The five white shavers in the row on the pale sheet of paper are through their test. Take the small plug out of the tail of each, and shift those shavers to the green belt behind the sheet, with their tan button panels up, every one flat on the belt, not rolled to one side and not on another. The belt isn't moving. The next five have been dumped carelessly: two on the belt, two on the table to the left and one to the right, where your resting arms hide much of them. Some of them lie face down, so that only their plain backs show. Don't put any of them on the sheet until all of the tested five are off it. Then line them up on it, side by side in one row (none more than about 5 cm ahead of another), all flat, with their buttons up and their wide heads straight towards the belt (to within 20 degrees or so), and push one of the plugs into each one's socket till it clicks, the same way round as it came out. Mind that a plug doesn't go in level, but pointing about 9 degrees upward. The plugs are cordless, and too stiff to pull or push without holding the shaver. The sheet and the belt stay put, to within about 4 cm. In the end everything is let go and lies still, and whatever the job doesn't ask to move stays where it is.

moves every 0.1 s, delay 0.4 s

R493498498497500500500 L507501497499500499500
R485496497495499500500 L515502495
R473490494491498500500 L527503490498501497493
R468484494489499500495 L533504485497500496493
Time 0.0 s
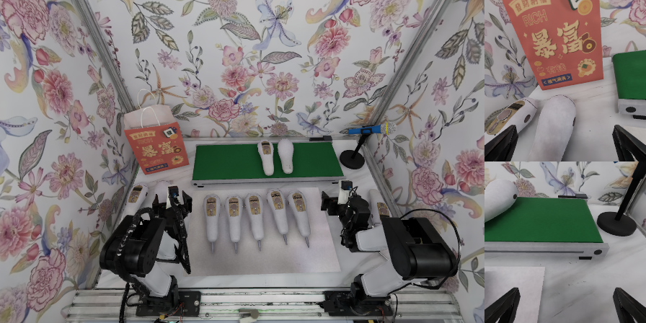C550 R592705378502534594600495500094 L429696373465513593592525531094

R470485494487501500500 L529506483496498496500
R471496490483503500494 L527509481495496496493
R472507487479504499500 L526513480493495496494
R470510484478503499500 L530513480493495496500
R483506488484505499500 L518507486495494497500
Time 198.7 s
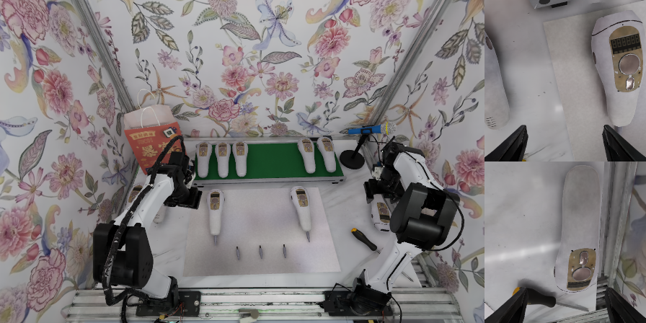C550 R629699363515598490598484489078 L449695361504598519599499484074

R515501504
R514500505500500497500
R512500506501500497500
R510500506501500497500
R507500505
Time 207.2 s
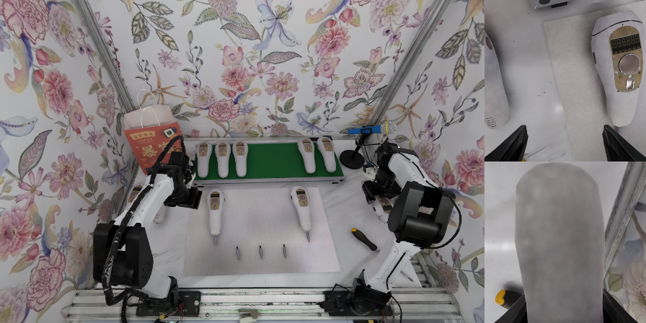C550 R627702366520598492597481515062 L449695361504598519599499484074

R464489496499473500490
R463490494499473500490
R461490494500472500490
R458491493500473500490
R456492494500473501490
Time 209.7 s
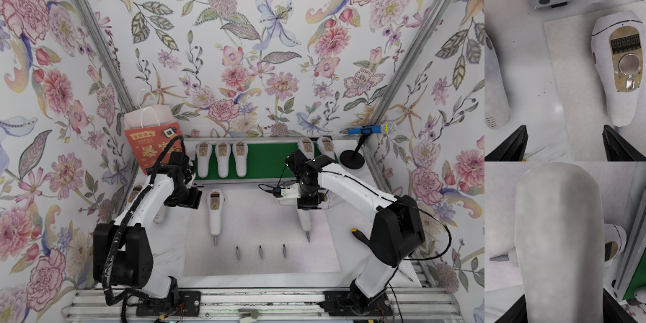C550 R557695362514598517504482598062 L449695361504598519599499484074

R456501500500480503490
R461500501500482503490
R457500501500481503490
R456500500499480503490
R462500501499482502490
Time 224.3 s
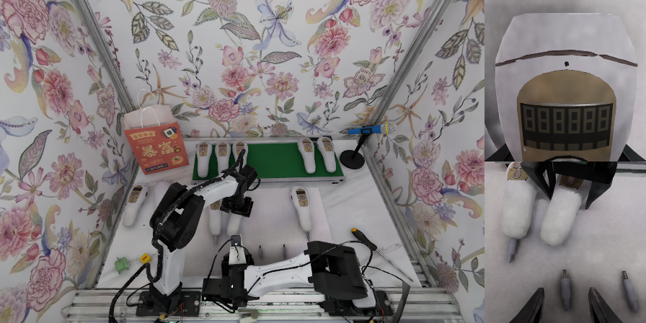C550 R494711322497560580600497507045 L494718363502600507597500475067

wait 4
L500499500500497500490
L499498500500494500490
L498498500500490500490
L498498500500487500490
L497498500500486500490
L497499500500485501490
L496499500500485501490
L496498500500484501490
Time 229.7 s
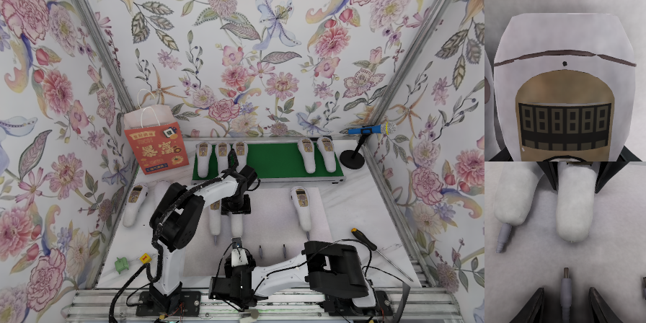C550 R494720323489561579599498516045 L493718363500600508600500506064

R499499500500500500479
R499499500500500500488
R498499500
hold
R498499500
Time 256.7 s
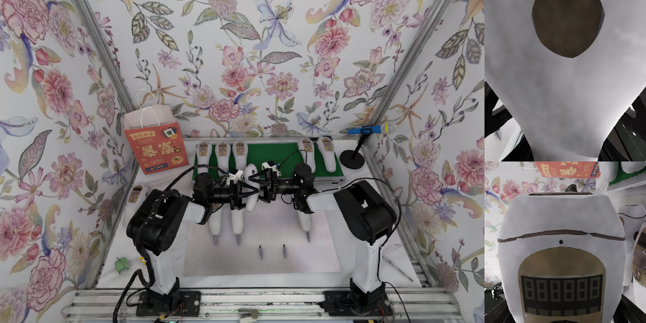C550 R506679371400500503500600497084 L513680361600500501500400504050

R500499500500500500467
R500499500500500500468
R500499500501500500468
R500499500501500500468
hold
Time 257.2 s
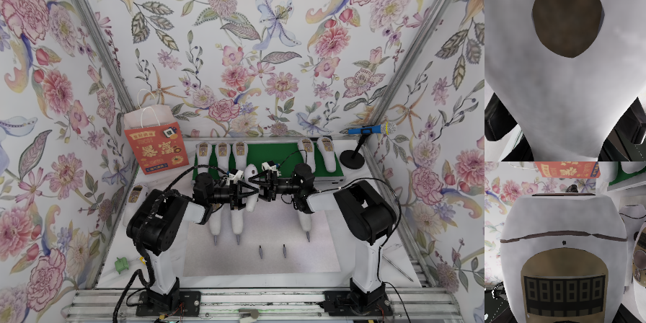C550 R506679371400500503500600497066 L513680361600500501500400505050

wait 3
L500499501500500500533
L500499501501500500533
R500498500 L500499501500500500524
R500495500
R506495499503500501490 L492502499
R513495499503500500490 L484502498
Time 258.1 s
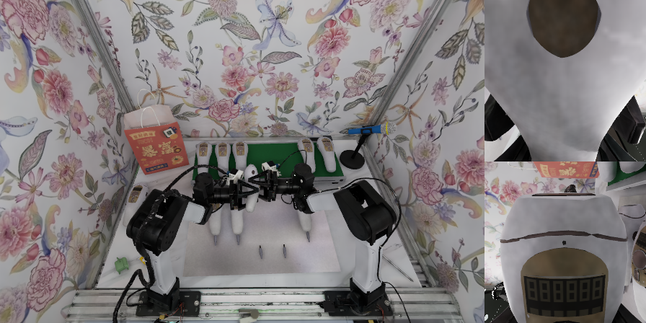C550 R506680371400501503501600496066 L513680361600500501500400504070

R521498498503500495490 L474504494500499503500
R528501496502500491490 L467508487500498505500
R528502493502500484490 L479514481502497511500
R524505489502499480490 L493520478504496515500
R519510486501498476490 L507528478504494520493
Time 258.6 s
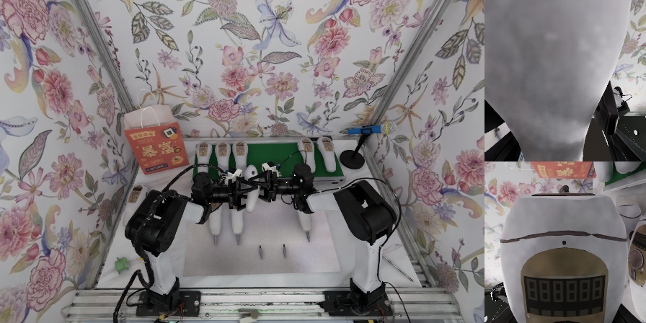C550 R506681371400503503502600496066 L511679361600500502499400502082

R517512489501498474490 L513539478502491524493
R519514490500499473490 L515546480501488526492
R521515488500500472490 L513548482501486528500
R522514486499500472490 L511547485502484528495
R521511485500500472490 L509544487504483529500
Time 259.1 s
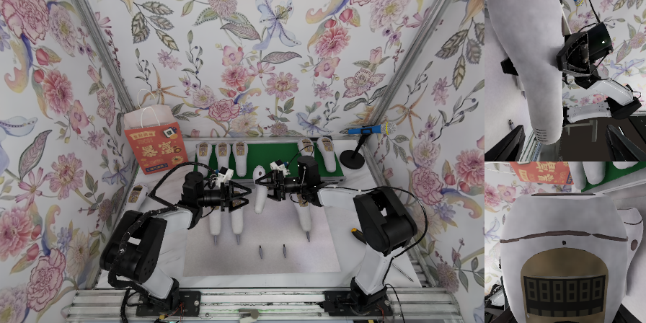C550 R514683371403523506523597499066 L506676356599509509510401488078

R520508486500499473490 L507543488505483529494
R519506486501499474490 L506541489506483529500
R519505486500499474490 L504541490507482529494
R520505487500500474490 L504538492508482529500
R521505488500501474490 L503533494510481528495
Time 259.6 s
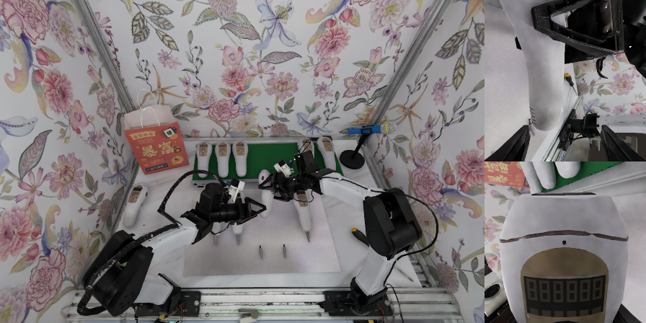C550 R520691371417556508556583499066 L516684346591534523538410481069

R521507488499501474490 L504528497511481527500
R522509489499502474490 L505527498511481527495
R522510489498502473490 L503529498511480527500
R523513490498503472490 L501530497511480528494
R523516490497503472490 L500529496511480528500
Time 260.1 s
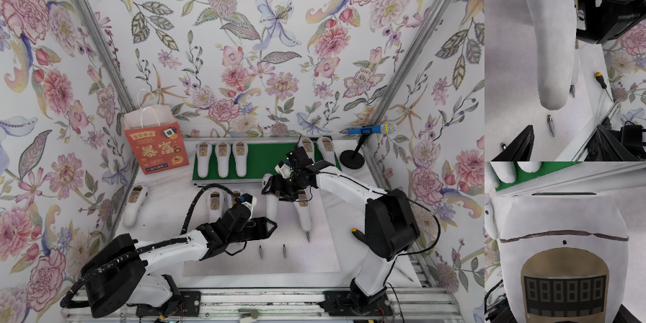C550 R525695369440580509580560501066 L523694337574554539565428477061

R525518490497504471490 L499528495512480528494
R526518490497504471490 L497528494513480528500
R525520491497505473490 L495528493513480529495
R524523491497505476490 L493528493513480530500
R521528492497506481490 L489525495513482528495
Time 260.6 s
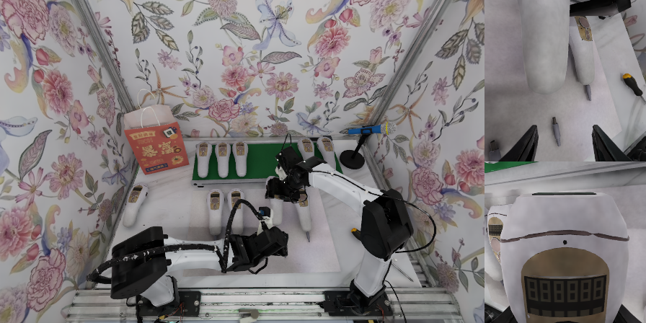C550 R529697367468594512595532503066 L532700331551564557585452478053

R518529493497506487490 L484522497512484526500
R515529493497505491490 L479519499511487524500
R513526492497505493490 L478516501509489521500
R510524492497505495490 L478513502508492518500
R509521493497504496490 L478512502507493516500
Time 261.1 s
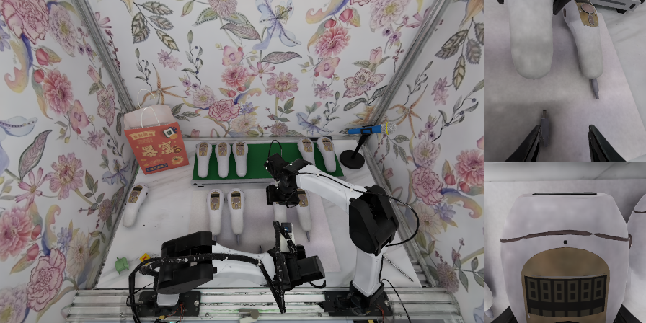C550 R533705366493599513600506504066 L542706325526566571596476487045

R508520492497504497490 L480512502506494515500
R508519492496504496490 L483512501506495514500
R509519492496504496490 L483512501506496514500
R509518491496504496490 L483512502505497514500
R509517491496504496490 L482511503505497513500
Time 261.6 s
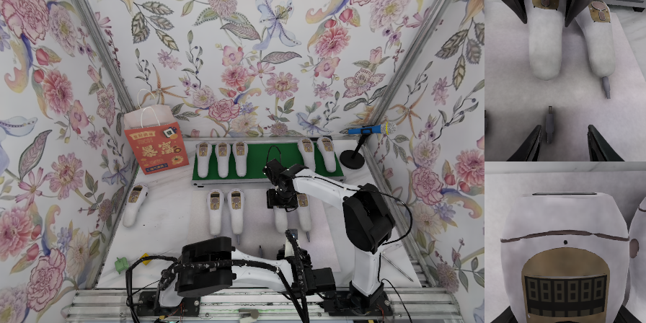C550 R535711366497599514600502503066 L541708324512563576599487495045

R510516490496504496490 L483510503505497512500
R509515490496504496490 L483510503505498511500
R510513490496504496490 L484510503504498511500
R510512489496504496490 L485509502503498510500
R510512489496504496490 L488505502502499508500
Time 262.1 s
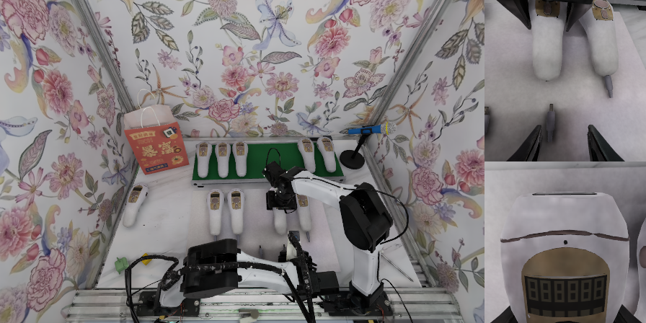C550 R535714367497599514600502503066 L541709323509563577599490497045

R510512489496504496490 L492501501502499505500
R510512489496504496490 L497499500
R509511489496503497490 L499499500
R508509490496502497490
R506505493497501497490
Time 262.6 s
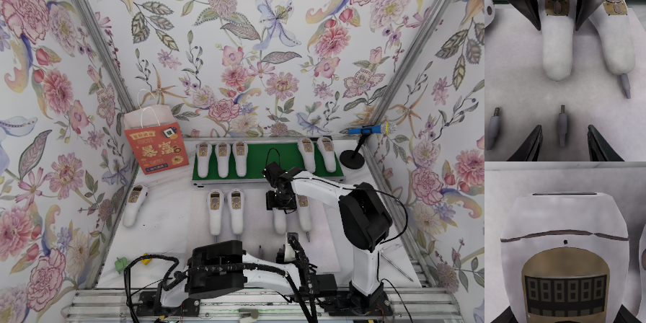C550 R535715367497599514600502502066 L538712324502561580600498499045

R504502495497501498490
R504502496497501498490
R498496503501500501490 L501505501
R493491509505500504490 L501508502
R493491510505500504490 L501508502
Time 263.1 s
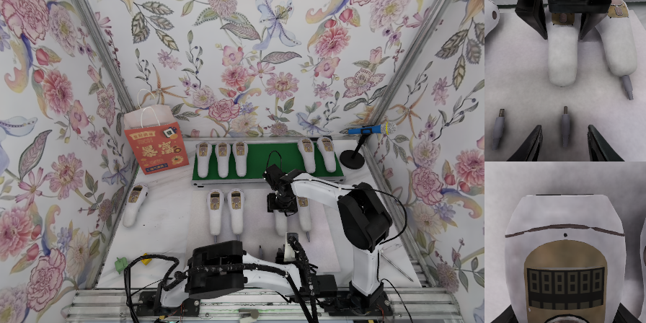C550 R536717365499599513600501500066 L537711324501560580600500499045

R491488512506500505490 L500513503
R489486515507500505490 L500516503
R489486515508500506490 L499516503
R491489512506500504490 L497516503
R493491509505500504490 L498513503
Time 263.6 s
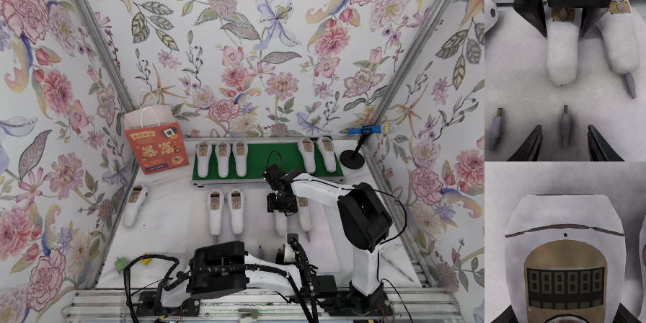C550 R536717365499599513600501499066 L538713324501560580600500499045

R494492508504500503490 L498511503
R494492508504500503490 L497509503
R496494506503500502490 L496508503
R497496504502500502490 L495508503
R499498502501500501490 L495508502
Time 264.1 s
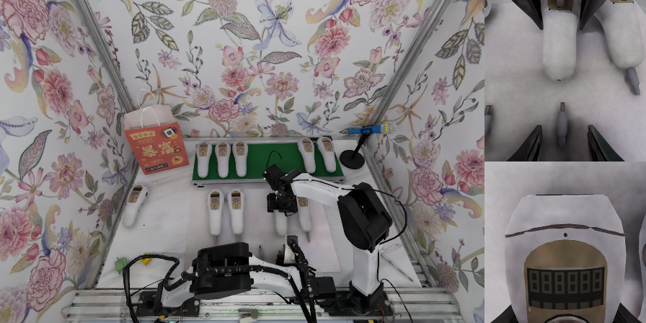C550 R536717365499599513600501499066 L538717324502560580600499499045

R500499500500500500490 L495508503
L495507503
L495506503
L495506502
L495506503
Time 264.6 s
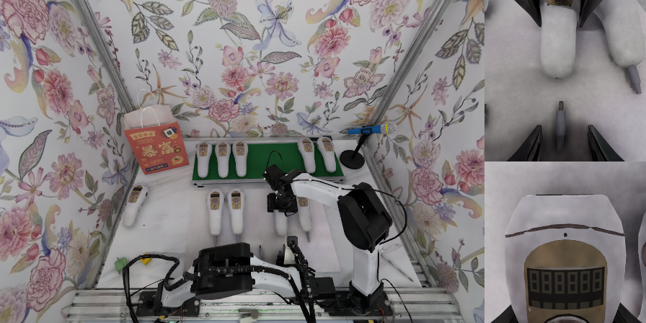C550 R536717365500599513600501499066 L539718324502560580600498499045

L496504502
L498503502
hold
hold
hold
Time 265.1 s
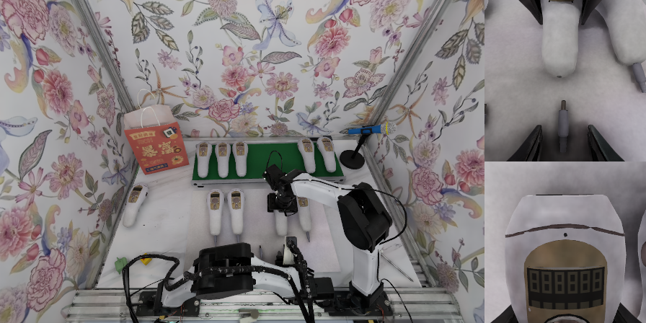C550 R536717365500599513600500498066 L538719324501560580600500499045

hold
hold
L500500500499500500480
L500500500499500500480
L500500499499500500489
hold
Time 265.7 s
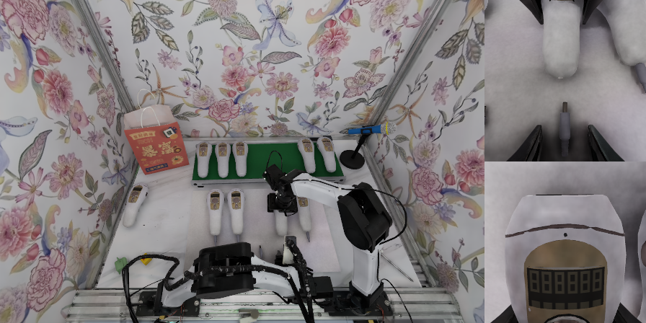C550 R536717365500599513600500498066 L538719325501560580600500498045

hold
hold
L500500499499500500475
L500500499499500500475
L500500499500500500491
L501500499500500499492
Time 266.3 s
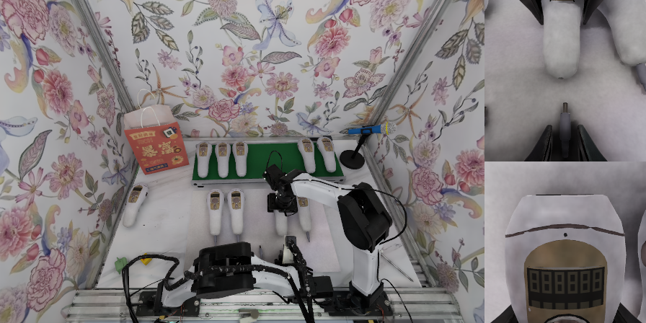C550 R536717365500599513600500498066 L538719325501560580600500499025

L501500499500500499492
hold
L500498499
L500496500
L499495503503501500492
L499494507506501500492
L499494507506500500492
L498494509507500500492
L498495511509500499492
L498495514511500499492
L498495513510500500492
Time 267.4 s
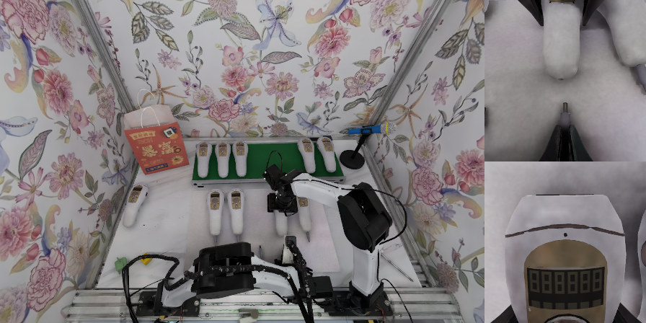C550 R536717365500599513600500498066 L537719325501558581600500498009

L499496512508500500492
L499496511506500500492
L499496509506500500492
L499496508505499500492
L499496507504499500492
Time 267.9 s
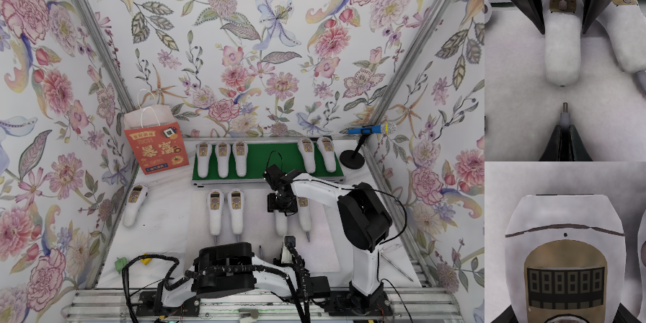C550 R536717365500599513600500498066 L537719327502553585600500497009

L499496507504499500492
L500496506504499500492
L500496505504499500492
L500496504504499500492
L500496503503500500492
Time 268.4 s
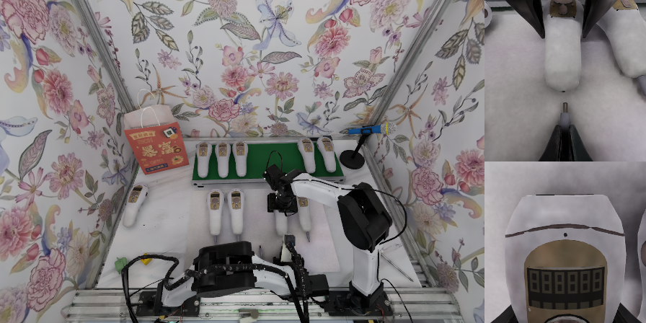C550 R536717365500599513600500498066 L537719329503552586600500497009

L500497502
L500498502
hold
hold
hold
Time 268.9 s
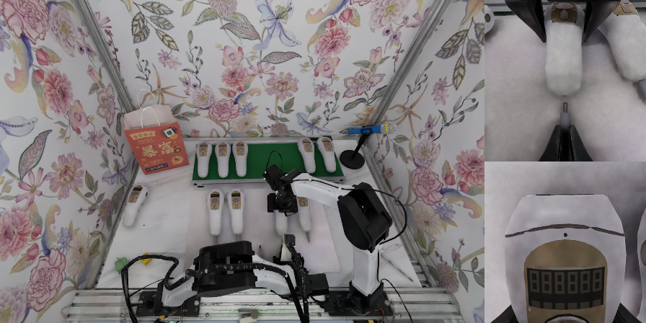C550 R536717365500599513600500498066 L537719330502549587600500497009

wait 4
L501499499
L502499500500500498492
L502499500
L502499500
L501498501
L500498501
L500499502500499499492
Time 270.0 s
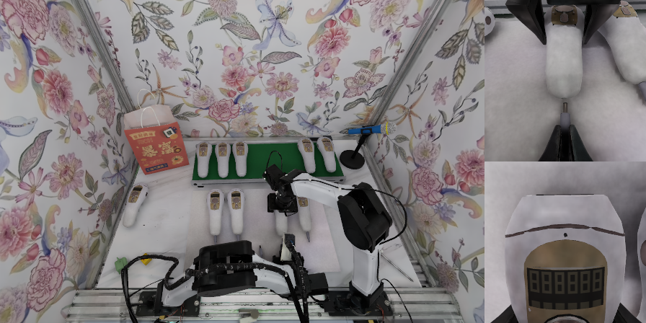C550 R536717365500599513600500498066 L537719330502549587600500497009

L500498503
L500498503
L499498503
L500498503500499499492
L500498503
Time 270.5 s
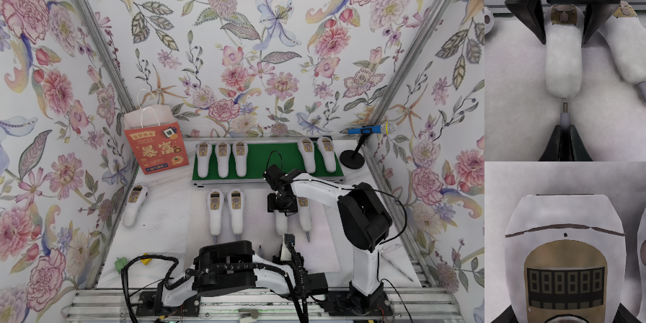C550 R536717365500599513600500498066 L537719330503548587600500497009

L499498503500498499492
L499498504
L500498503
L500498502
L500498502
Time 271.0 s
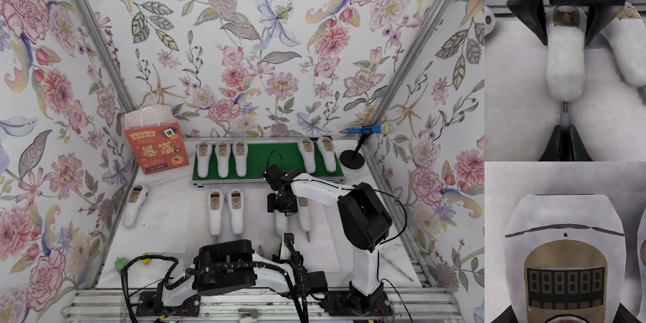C550 R536717365500599513600500498066 L536719331502548587600499498009

L500498502
L500498502
L500498502
L500498502
L501498501
L501498501
L501498500
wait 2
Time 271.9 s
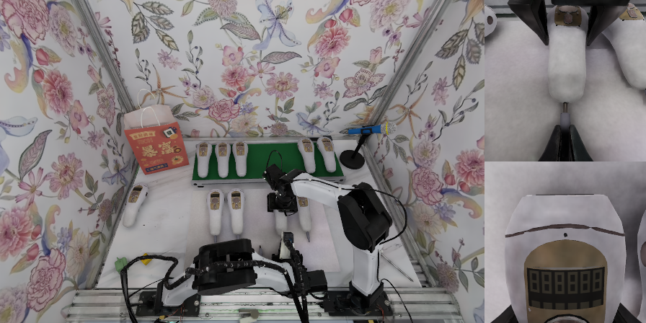C550 R536717365500599513600501498066 L536719332501548587600499499009

hold
hold
hold
hold
hold
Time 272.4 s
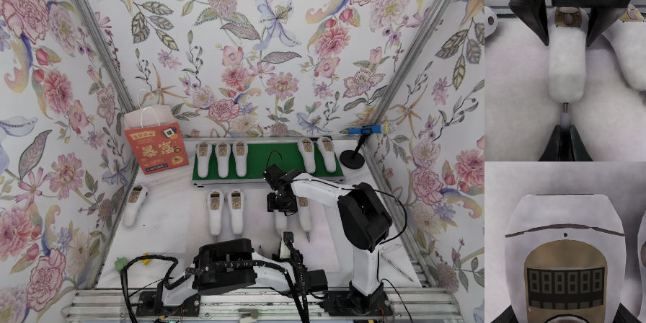C550 R536717365499599513600501498066 L536718332501549587600499500009

R502504491496499499490 L499494510502499499492
R504507481492499498490 L498487522505497498492
R506510472488498497490 L496482527508495497492
R508513464484497496490 L495478530511493497492
R509516456481497495490 L494474531513492496492
R512519447477496494490 L493469535515491495492
R513520443475496493490 L492467538517490495492
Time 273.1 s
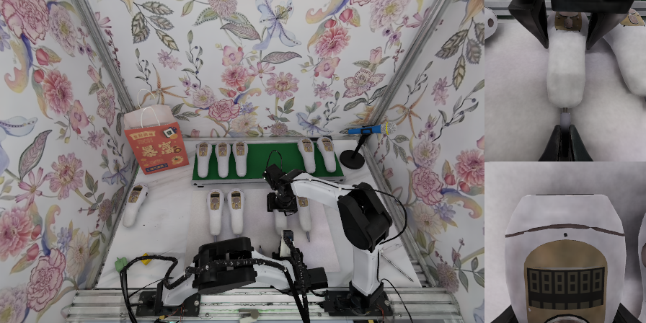C550 R536717366499599514600501498066 L536718334500548588600498501009

R514522438472496492490 L492464540518489494492
R515522436472496492490 L492464538518489493492
R514522435471497492490 L492465536518489493492
R515523434471497492490 L492465535518489494492
R515523434471497492490 L492465535518489494492
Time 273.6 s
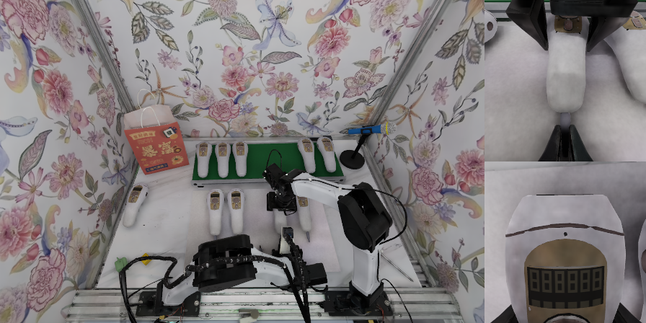C550 R535717367499599516600502499066 L536718336499548588600499501009

R512518446476498494490 L494472526514492495492
R511515456481499495490 L495478518511494496492
R510514458482499495490 L495480517510494496492
R509512465485499496490 L497484512508496497492
R508510471487499496490 L497487508506497498492
R507508476489500497490 L498490504504498498492
R506507479491500497490 L498492502503499499492
R505506482492500498490 L499494500
R504505485494500498490 L499495499502500500492
R503504488495501498490 L499497497501500500492
R503503492497501499490 L499499496500501501492
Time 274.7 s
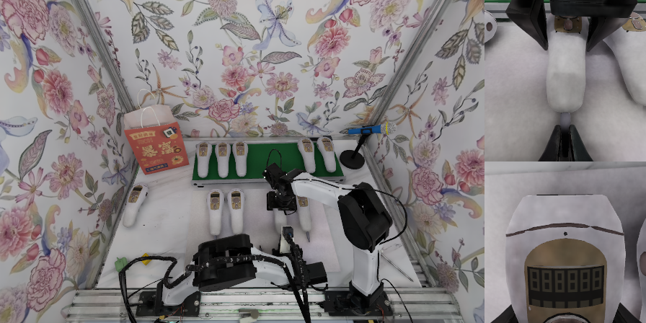C550 R536717367499599516600501500066 L536718336500548588600499501009

R502502495498501500490 L499501495499501501492
R501502496 L499501495
R501501496 L499501495
R501502496 L499501496
R501502496 L499501496
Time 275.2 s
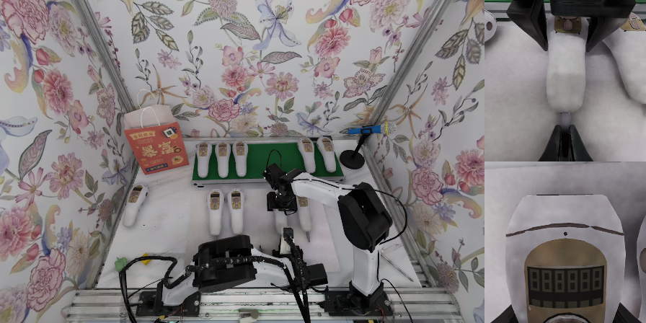C550 R536717367499599515600501500066 L536718335500548588600498501009

R501501496 L499501496
R501501496 L499501496
R502501496 L499501497
R502501497 L499501498
R502501497 L499501499
R501501498 L499502499
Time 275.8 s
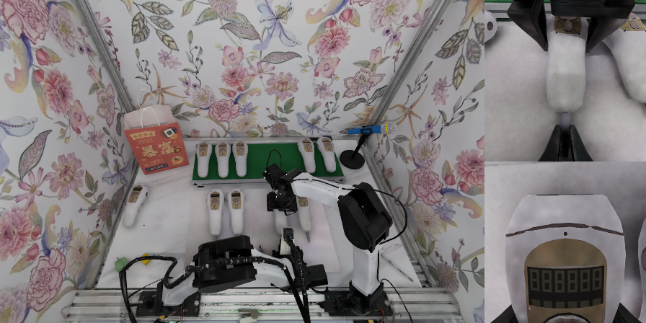C550 R536717366499599514600501500066 L536718335500547588600498501009

L500502499
L500502499
hold
hold
hold
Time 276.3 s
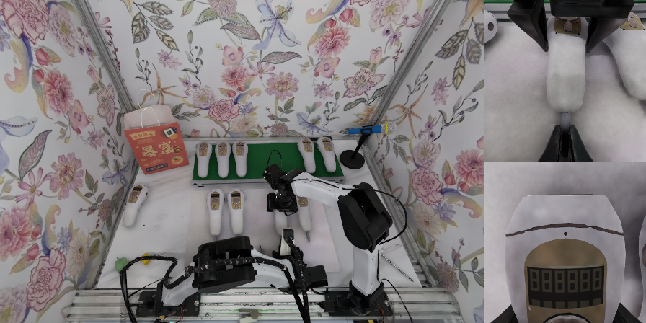C550 R536717366499599513600501499066 L536717334500547588600499500009

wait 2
R500504498 L500501499499500500508
R500506496498500500490 L500500499
R500508495497500500515 L500499499499500500522
R500510493496500500515 L500499499500500500521
R500508495497500500513 L501497500500500499513
R499506498 L502496501
R499499501 L502492499
R499493502500501500500 L502486496
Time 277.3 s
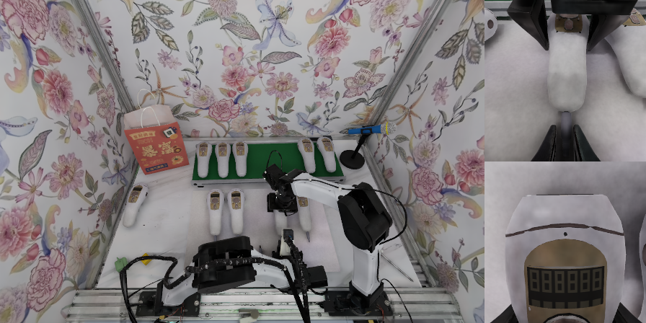C550 R536717365499599512600501499073 L536718334500549587600500500023

R498476504 L501473490
R496459507 L501461485
R495447508504500502500 L496459486501500498500
R497444505504500502500 L489463491500500499500
R500445501 L480471496499500501500
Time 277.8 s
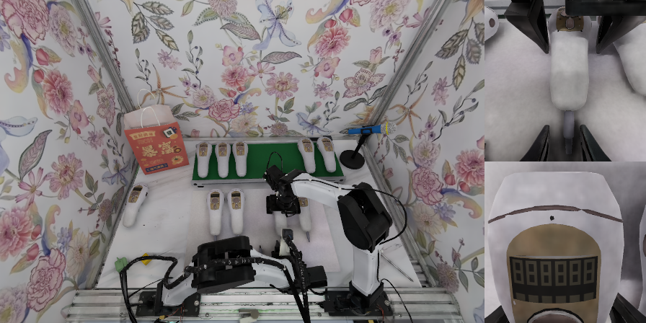C550 R537717363501600509600499499079 L535717333499550587600501501030

R501461500 L482484499499500503500
R499471496503500500500 L473494504496500504505
R498477490505500499500 L466500509494501504505
R495475489508500500500 L458502512493501503500
R496479495508501501500 L460498515493502501505
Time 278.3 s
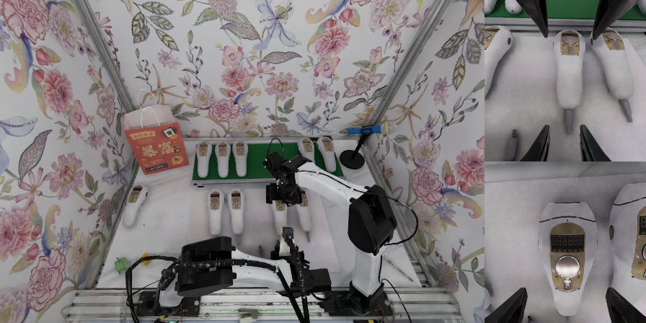C550 R535700365499599512600501499079 L533703328502551586600496499030

R500487501506502500500 L465498514493503499500
R503496504503502499500 L465501514492504500500
R503501505502502499500 L478502510494504500500
R498505496507502499491 L479503510494504501500
R493509488512501499491 L477503511494504501500
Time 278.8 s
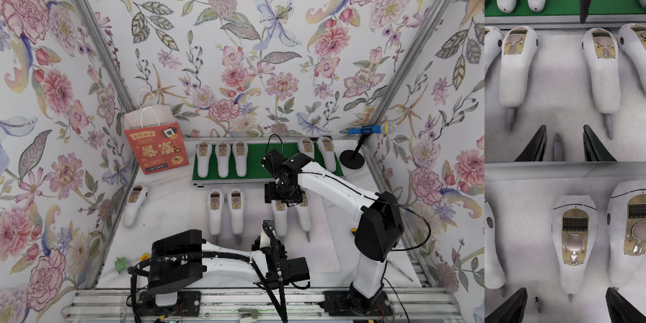C550 R533691361498599516600502501079 L517701332500558582600500501037

R488510481517501500495 L466504514493504501500
R484501491516500503500 L476501511495504500500
R483499496519502505493 L479500511495505500507
R482503496521503504493 L478502511494505501507
R483509488522503503500 L468504514492505501500
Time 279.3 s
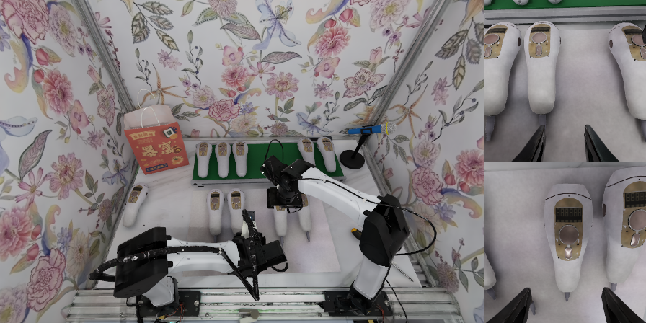C550 R534695355502598518600497501071 L502701336500566575600500500038

R483504493518502504500 L477502511495504501500
R483502496520504505493 L479501510495506501505
R487497506517505506493 L491503507496506501505
R491495508513504505500 L495504505497505501500
R492493511509504505500 L504503503499505500500
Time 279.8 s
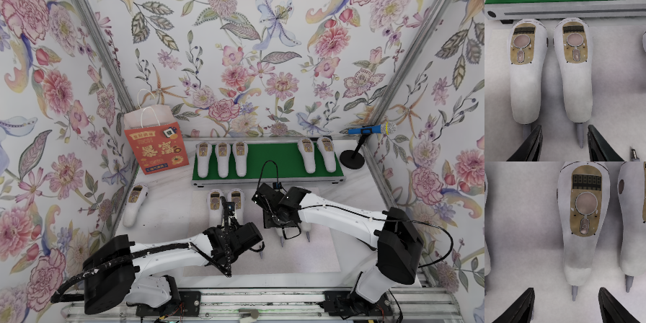C550 R529700344503594534600495505065 L487701341500572569600500500045

R495492513507504504500 L505503502500504501500
R496493511506503504500 L504502503
R496493510505502503500 L504501504
R497494508504501503500 L504501504
R498496506503501502500 L503501504
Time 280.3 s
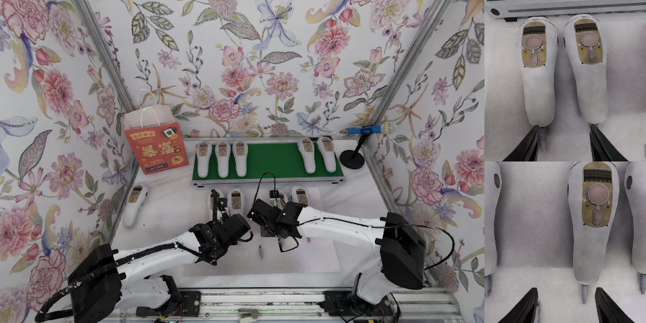C550 R527701342502590544600497503058 L483701342502576565600501496049

R499497504 L502502503
R499499502 L501501502
R500500500
hold
hold
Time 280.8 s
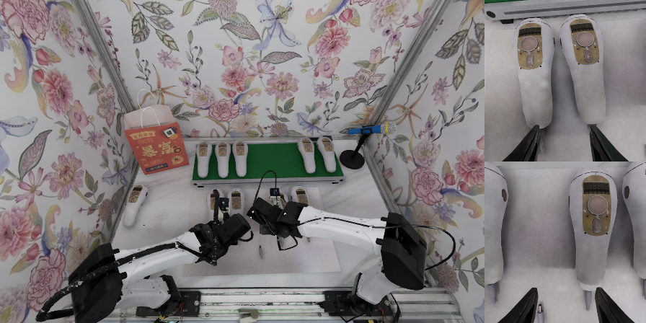C550 R525700344500588548600499501058 L484701342503575566600501494049

hold
R500500499500500500484 L492500502499499500529
R500500499500500500484 L485500504498500500529
R501500499500500500491 L473499507495501500516
R500500499 L466497508494503499500
R500500499 L470496507494504499500
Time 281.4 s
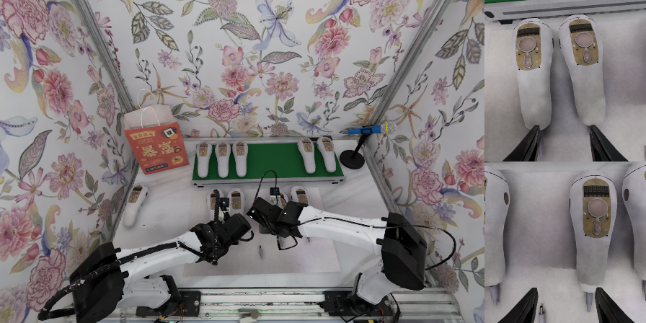C550 R525699345500587549600500501054 L484701343503575566600501494056

R501501499 L469499504492507501500
L469502503490508502500
L465503504489508502500
R499503497501500499500 L465501504489509501500
R497504494503499499500 L467499504489511500500
